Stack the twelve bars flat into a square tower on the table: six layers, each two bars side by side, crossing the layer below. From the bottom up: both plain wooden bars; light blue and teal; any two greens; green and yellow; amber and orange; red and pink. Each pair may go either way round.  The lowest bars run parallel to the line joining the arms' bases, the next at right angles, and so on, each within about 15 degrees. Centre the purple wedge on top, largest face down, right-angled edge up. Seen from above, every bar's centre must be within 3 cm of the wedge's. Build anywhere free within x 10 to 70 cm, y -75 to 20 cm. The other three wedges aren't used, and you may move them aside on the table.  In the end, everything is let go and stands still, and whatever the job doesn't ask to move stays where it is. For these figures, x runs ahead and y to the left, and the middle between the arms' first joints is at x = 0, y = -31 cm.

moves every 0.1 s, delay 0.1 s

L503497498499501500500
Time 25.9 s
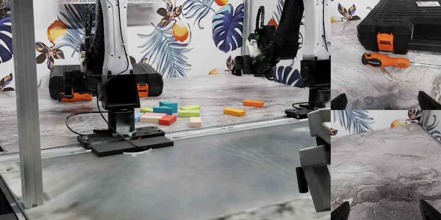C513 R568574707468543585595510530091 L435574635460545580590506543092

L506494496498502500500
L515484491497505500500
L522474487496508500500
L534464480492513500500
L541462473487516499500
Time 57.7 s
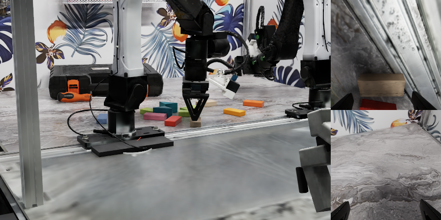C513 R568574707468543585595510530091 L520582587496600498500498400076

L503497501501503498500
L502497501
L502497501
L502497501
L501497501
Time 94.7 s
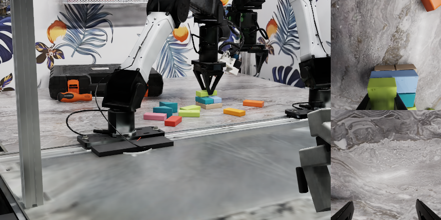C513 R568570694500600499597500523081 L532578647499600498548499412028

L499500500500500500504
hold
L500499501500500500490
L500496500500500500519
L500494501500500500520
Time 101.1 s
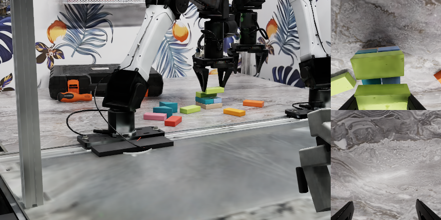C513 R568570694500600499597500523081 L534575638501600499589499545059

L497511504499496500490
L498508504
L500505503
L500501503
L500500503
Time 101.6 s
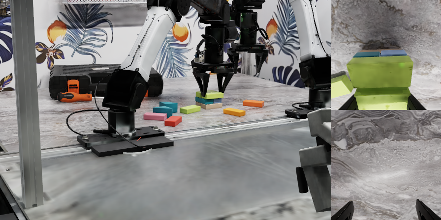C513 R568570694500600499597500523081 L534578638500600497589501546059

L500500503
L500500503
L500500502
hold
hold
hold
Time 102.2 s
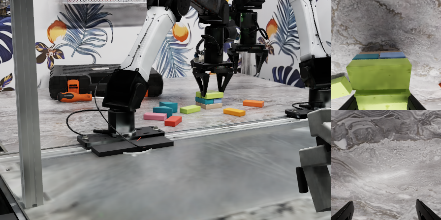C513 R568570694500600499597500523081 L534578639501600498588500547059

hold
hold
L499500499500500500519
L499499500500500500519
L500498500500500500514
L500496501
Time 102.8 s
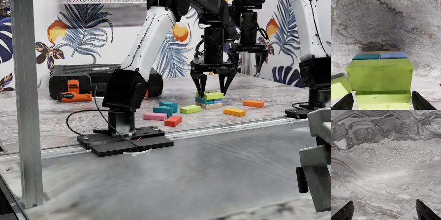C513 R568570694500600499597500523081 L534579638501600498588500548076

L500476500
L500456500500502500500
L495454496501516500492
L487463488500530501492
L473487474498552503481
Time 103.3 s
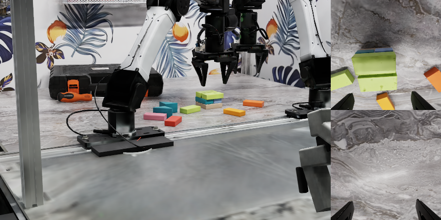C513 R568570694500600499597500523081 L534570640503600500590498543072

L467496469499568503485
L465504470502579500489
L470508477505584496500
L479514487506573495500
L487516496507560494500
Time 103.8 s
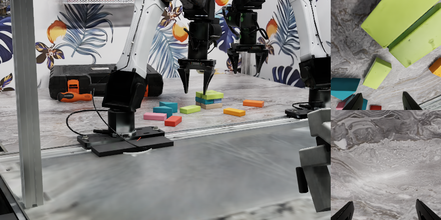C513 R568570694500600499597500523081 L519575624496599490595501468052

L498515506508540494500
L503513510508524495500
L507502513508514495500
L507496512507508496500
L505494508506505497500
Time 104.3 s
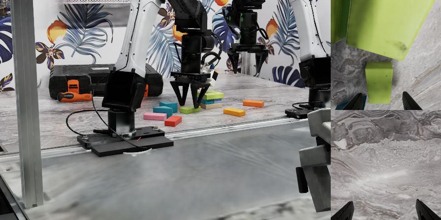C513 R568570694500600499597500523081 L517583623497600494574498433052

L503493505504504498500
L503493504503503498500
L503492504503503498500
L503492504503502498500
L502492504503502499500
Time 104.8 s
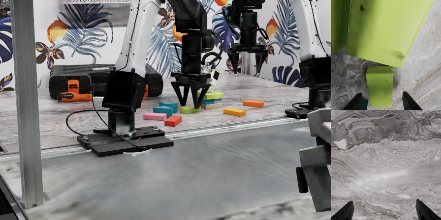C513 R568570694500600499597500523081 L517583624498600496573498431052

L502494503
L501497502
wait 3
L500503501
L499508502
L499513502
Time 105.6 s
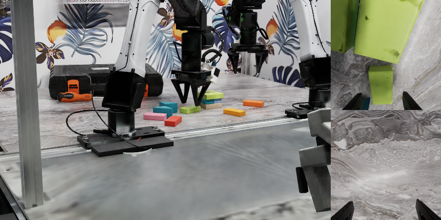C513 R568570694500600499597500523081 L518582625499600498572499431052

L499517500
L497517497
L496516495497499502500
L496514495497499502500
L496513495497499502500
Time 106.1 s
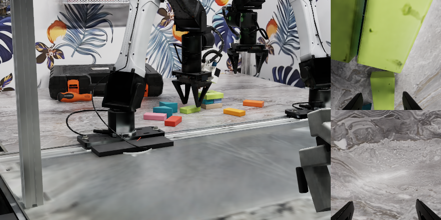C513 R568570694500600499597500523081 L518583626501600500572500430052

L496513494497499502500
L495513494496499502500
L496512494496499502500
L497509496497499502500
L497506497
L498502498
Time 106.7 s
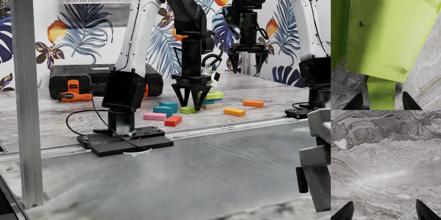C513 R568570694500600499597500523081 L518586625499600498572499430052

hold
hold
L499500500500500500469
L500500500500500500469
L500500500500500500484
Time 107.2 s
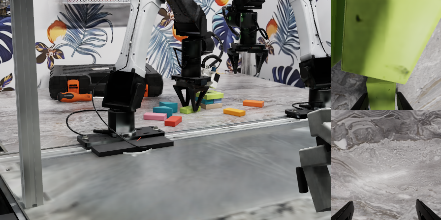C513 R568570694500600499597500523081 L517586625499600498572499431028

L500500500500500500493
L500500500500500500493
L500500500500500500493
L499482498
L498465497
L500449499
L503435505502499499490
L513444516504484498490
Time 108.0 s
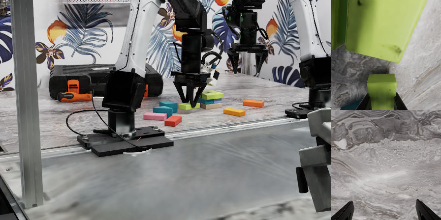C513 R568570694500600499597500523081 L517578625498600495572499431028

L519460520502470498504
L529478527500449499500
L536492532497434499490
L538499530496424499490
L536497526496419499504
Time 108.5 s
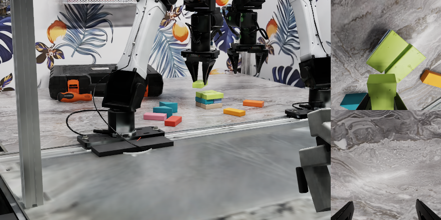C513 R568570694500600499597500523081 L528570640501600500598499482028

L526499515497431499500
L517504508497443499500
L507510496496464500490
L505512495497479500490
L506507496499490500504
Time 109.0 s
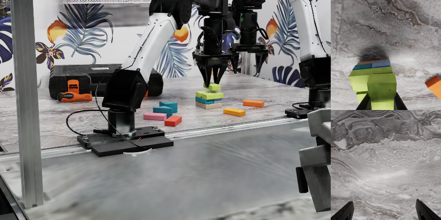C513 R568570694500600499597500523081 L534573645501600499589500545028

L506504497500496500500
L507501498500498499490
L506501498
L506501497500500499504
L506501497
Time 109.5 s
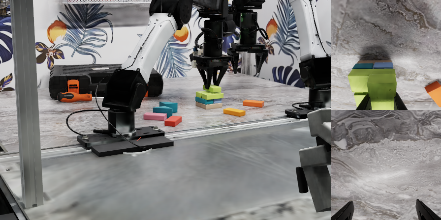C513 R568570694500600499597500523081 L534574645501600498587500549028

L505501497
L504499499500501499490
L502499500
L500499500500500500504
hold
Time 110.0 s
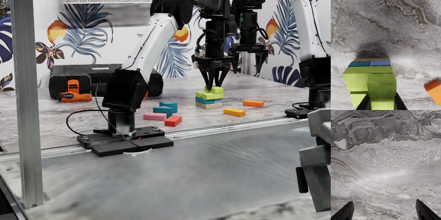C513 R568570694500600499597500523081 L535574644502600498587500549029

L500499501500500500490
L500498501500500500519
L500498501500500500519
L500497501500500500514
L499497500
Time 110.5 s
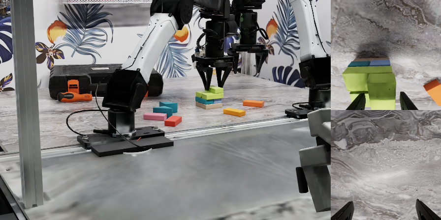C513 R568570694500600499597500523081 L535574644502600498587499549046

L499479499501501500500
L498462499501501500500
L494460500502505500500
L488470497500509501500
L475491492496519504508
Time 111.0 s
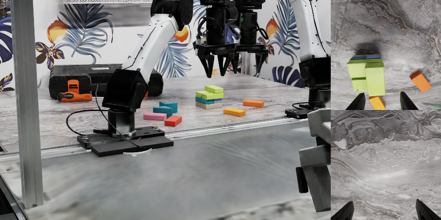C513 R568570694500600499597500523081 L536564646504600503588495546046

L468497493496527505508
L455498498498538503512
L446493502500546501509
L442489507504553498513
L441489511506557496509
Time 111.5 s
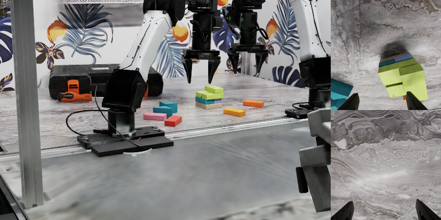C513 R568570694500600499597500523081 L522569643498600491599503514064

L440494511507560496513
L439498512507562497509
L437501512507563497507
L436500513507564497500
L437500513507562498500
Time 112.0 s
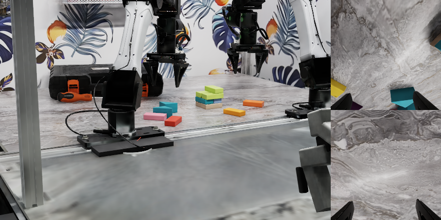C513 R568570694500600499597500523081 L493573645499600491584496446080

L438499512507561498500
L448499510507554499500
L456499508506548499500
L471500507506537499500
L480501505505529500500
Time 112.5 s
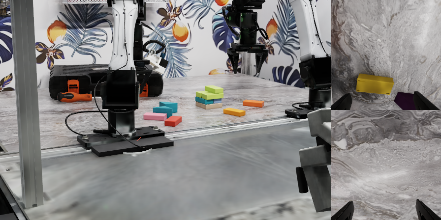C513 R568570694500600499597500523081 L473577647498600494545495411080

L491507503504519500500
L496511502504512500500
L497508502504507500500
L497503503503504500500
L497497504503503500500
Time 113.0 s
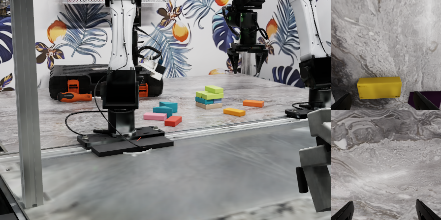C513 R568570694500600499597500523081 L471582648498600496527497404080

L497496503503502500500
L497496502
L497496502
L497496500
L498496499
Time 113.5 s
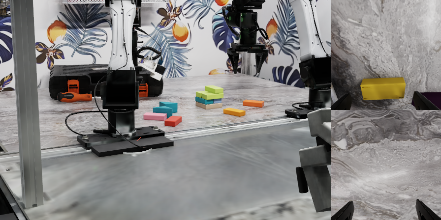C513 R568570694500600499597500523081 L470582648498600498526498403080

L499496499
L500494501
L500494501
L500496501
hold
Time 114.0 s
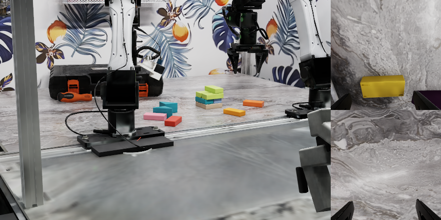C513 R568570694500600499597500523081 L470581648498600498525499403080

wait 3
L500506500
L500510500
L500515500
L500519500
L500516501
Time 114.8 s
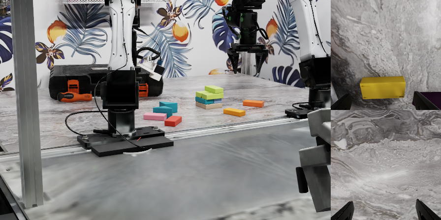C513 R568570694500600499597500523081 L470583648498600499525500403080

L500512501
L500510501
L500509500
L500509499
L500509498
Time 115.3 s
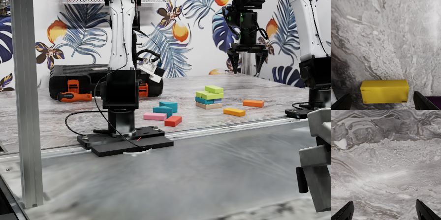C513 R568570694500600499597500523081 L470584649498600501525501403080

L500509498
L500509498
L500508498
L501505498
hold
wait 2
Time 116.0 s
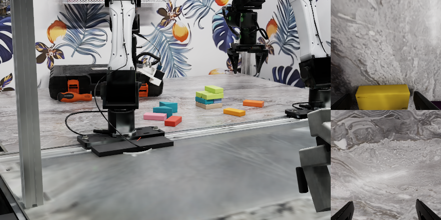C513 R568570694500600499597500523081 L470586648498600499525499403080

hold
L500499500500500500470
L500499500500500500470
L500499500500500500484
L500499500500500500493
L500499500500500500493
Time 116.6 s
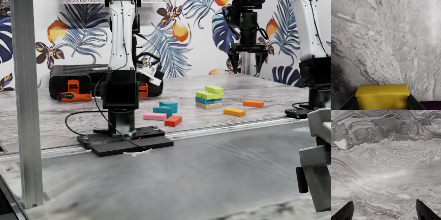C513 R568570694500600499597500523081 L470586648498600499525499403058

L500499500500500500493
L501486499500500500504
L501473497
L509469498500499500490
L517467501
L534467500503496500504
L550467496503494500500
L565466494503492499500
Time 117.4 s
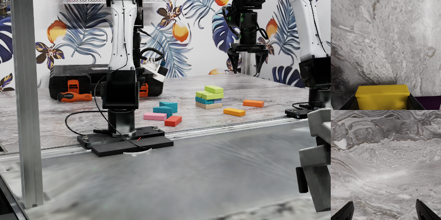C513 R568570694500600499597500523081 L475582647498600495527496404058

L571465493504489499490
L571466493504487499490
L571466492504485499504
L569467491504484499500
L567469491503484499500
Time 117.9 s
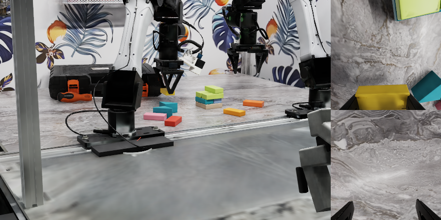C513 R568570694500600499597500523081 L504575643498600496533497406058

L557475490501485499490
L548481491499486500490
L532495491498488500504
L521504493498490501500
L511513496498493501500
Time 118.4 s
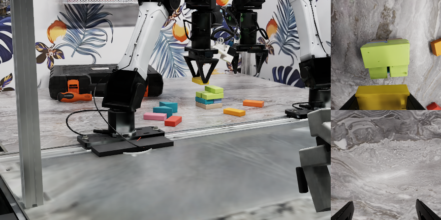C513 R568570694500600499597500523081 L527568641499600499544500410058

L507518500499495500490
L507518503500497500490
L509516505501498500504
L509510506
L508506504
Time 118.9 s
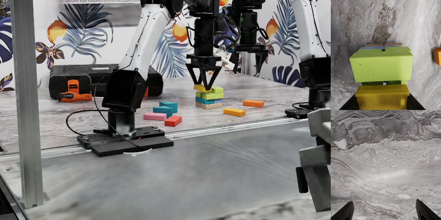C513 R568570694500600499597500523081 L528574641498600497548498412058

L507501504502499499490
L506499503
L505499503502499499504
L505499503
L504499502501500499490
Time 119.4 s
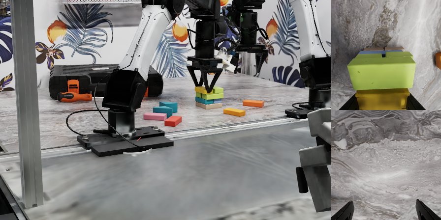C513 R568570694500600499597500523081 L529575641498600498548499413058

L503499502
L502499502501500500504
L502499502
L501499502501500500490
L501499502
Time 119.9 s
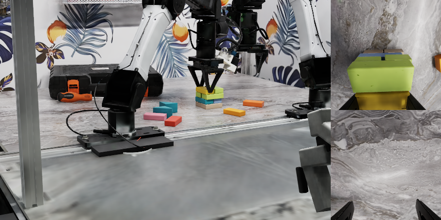C513 R568570694500600499597500523081 L529575641498600498548499412058

hold
L499499501500500500504
hold
L499500500500500500490
hold
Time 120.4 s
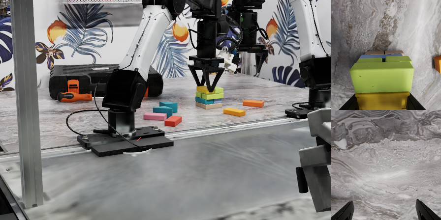C513 R568570694500600499597500523081 L530574642499600499548499412058

hold
L499500499499500500520
L499500499499500500520
L499499499499500500514
L499498499
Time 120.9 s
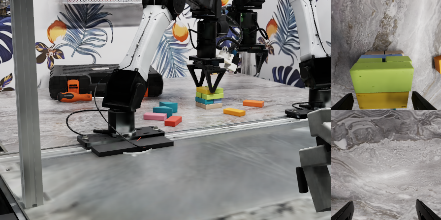C513 R568570694500600499597500523081 L530574642499600499548499412076

L500481499
L500464498
L504464491499498500500
L506473482498495501500
L512491466495490502500
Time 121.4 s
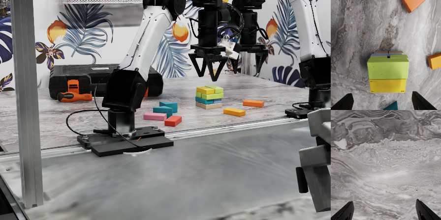C513 R568570694500600499597500523081 L531566643500600501550501413076

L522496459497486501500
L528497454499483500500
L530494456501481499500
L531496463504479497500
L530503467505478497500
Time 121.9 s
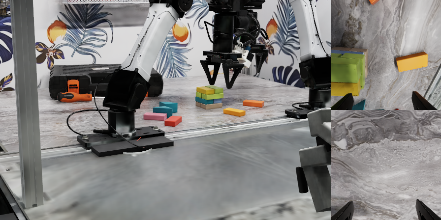C513 R568570694500600499597500523081 L542569626496600494562498422076

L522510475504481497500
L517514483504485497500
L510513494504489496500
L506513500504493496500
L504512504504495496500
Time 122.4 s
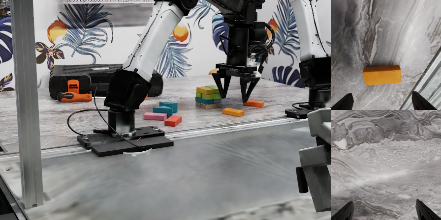C513 R568570694500600499597500523081 L548578617496600495573499432076

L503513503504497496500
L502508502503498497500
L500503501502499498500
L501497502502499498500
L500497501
